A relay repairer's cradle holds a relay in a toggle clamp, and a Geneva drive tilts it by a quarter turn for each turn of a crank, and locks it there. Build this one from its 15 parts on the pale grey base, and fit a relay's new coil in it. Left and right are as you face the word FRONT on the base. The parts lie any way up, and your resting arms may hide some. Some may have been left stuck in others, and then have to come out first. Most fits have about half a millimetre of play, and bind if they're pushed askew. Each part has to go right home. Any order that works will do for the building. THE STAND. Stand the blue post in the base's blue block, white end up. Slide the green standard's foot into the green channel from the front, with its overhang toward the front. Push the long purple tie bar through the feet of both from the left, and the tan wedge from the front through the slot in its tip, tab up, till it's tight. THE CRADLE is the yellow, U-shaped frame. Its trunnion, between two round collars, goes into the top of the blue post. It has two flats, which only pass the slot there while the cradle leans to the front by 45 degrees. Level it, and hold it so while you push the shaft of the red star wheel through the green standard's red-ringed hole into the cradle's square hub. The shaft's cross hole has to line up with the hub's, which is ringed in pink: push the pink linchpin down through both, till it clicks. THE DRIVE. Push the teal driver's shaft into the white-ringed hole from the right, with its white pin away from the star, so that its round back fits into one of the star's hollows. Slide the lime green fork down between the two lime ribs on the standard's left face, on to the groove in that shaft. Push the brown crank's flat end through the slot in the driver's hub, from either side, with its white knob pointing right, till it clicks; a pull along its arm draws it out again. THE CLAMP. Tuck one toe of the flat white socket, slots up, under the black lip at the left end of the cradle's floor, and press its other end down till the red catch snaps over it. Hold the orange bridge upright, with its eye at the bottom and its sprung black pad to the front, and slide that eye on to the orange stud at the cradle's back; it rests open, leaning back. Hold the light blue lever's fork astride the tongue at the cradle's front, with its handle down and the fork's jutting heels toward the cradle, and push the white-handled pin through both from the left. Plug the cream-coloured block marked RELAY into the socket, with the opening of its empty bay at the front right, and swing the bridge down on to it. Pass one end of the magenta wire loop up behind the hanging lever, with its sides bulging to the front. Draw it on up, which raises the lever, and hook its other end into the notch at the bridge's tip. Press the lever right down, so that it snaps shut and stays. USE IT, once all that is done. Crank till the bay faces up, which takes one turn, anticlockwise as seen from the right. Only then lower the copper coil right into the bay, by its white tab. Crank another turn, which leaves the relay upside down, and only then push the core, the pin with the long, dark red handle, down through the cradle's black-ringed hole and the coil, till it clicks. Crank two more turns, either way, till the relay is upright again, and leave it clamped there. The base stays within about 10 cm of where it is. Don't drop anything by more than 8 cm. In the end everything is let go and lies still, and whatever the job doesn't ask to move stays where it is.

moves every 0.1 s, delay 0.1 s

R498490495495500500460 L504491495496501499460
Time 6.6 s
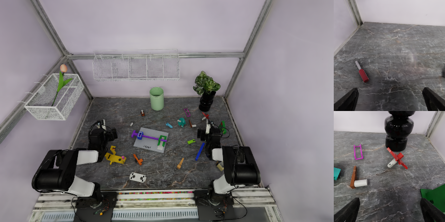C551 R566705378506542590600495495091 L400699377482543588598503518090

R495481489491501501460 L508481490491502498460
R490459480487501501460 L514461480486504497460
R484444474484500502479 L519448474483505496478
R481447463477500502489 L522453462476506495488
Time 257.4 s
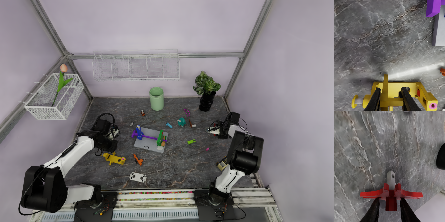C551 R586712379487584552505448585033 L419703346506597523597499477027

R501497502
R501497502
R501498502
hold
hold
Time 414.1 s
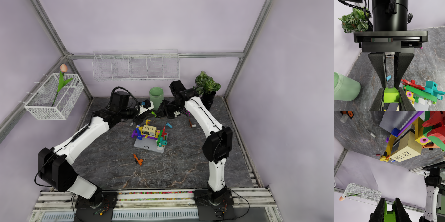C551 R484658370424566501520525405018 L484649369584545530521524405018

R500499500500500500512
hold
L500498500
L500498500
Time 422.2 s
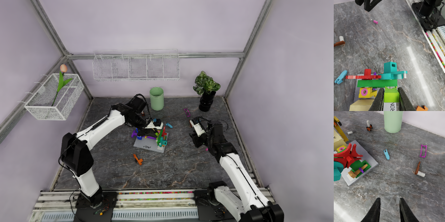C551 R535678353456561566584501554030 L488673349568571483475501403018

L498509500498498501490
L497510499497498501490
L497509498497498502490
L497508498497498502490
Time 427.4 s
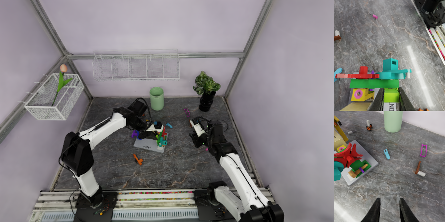C551 R535678352456562566584502554030 L488680349567572483477499403018

hold
hold
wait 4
L499503501
L498507503
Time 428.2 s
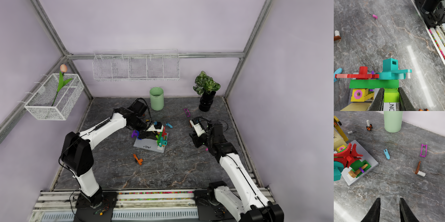C551 R535678352456562566584502554030 L488680349567572483477499403018

L498507503
L498508502
L498509502
L498510503
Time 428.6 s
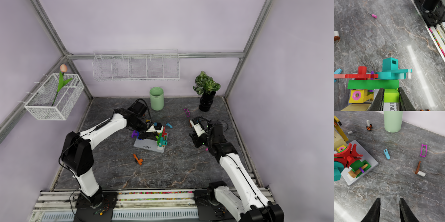C551 R535678352456562566584502554030 L488681349568572483476500403018

L498510502
L499507502
L500504501498498500490
L499503501
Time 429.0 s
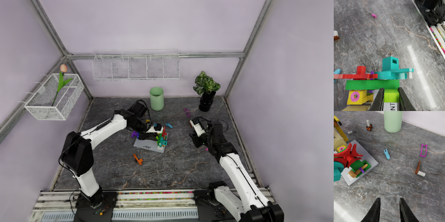C551 R535678352456562566584502554030 L488683349568571483476500403018

L499504501
L499504502
L499504501
L499504501
L499504501
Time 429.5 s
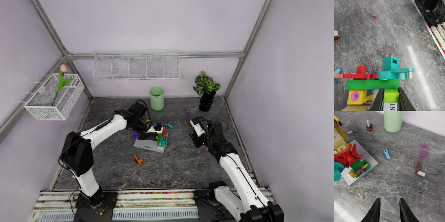C551 R535678352456562566584502554030 L488683349568571483476500403018

L499503501
L499503501
L499503501
L500503501
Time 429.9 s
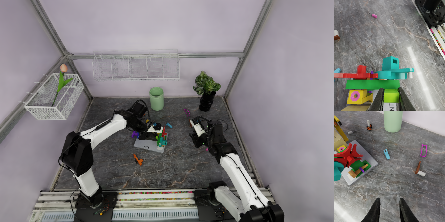C551 R535678352456562566584502554030 L488683349569571483477499403018

L499503501
L499503501
L499503501
R503498501501507499500 L500501500500500501515
R506496502502513499500 L499500499499500500515
R509497502503520499500 L495496499499500500513
R513499504503526499500 L491490498
R517504504504530500500 L486485499
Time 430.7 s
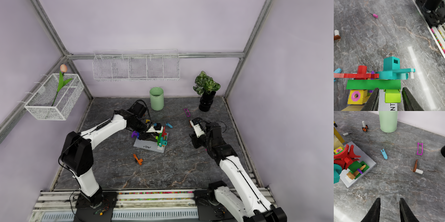C551 R535678351463561570588501547030 L488683349569571484477500403031

R521507505505532500500 L482479499
R525512504506533501500 L482474501500498498500
R526513504507533501500 L482472502501495497500
R527516503508533501500 L478474501502488497500
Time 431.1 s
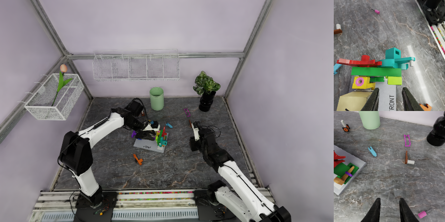C551 R538683349481562576597499524030 L483682351568572485481497402031

R527517502509533502500 L473477500503481496500
R529518502509533502500 L465481499502477496500
R529519502509533502500 L460483502503474496500
R522509504508525501500 L473485506503481497500
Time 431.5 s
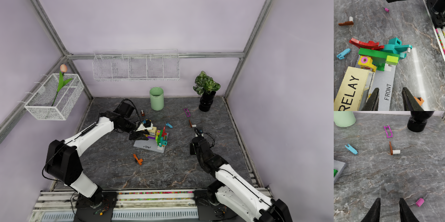C551 R544693347502560580600498498030 L473679351571571498498498400031

R520508503509524501500 L472487505503483497500
R519508502510523501500 L468489504503483497500
R518510501508521501500 L466492500502484497500
R519513499507522500500 L462488501503484497500
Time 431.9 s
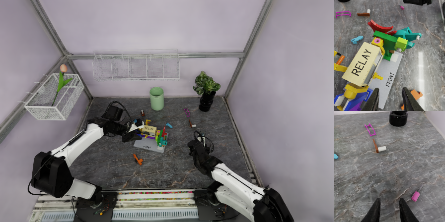C551 R548700347518558579598499479030 L463678352571570512518499402031

R518510500508522501500 L463487502504484497500
R516511499508521500500 L463490500503485497500
R518512498508522499500 L461491498502484496500
R518511498508523499500 L460490498503485496500
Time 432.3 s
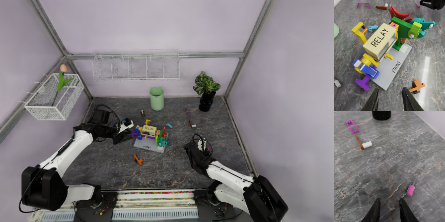C551 R552706345531557576593499462030 L449678353568569526536500407031

R517509498508521499500 L464490498503486495500
R516507497508521498500 L465489497503486495500
R514504498508522498500 L465490496503486495500
R512501499507520497500 L469490497503487496500
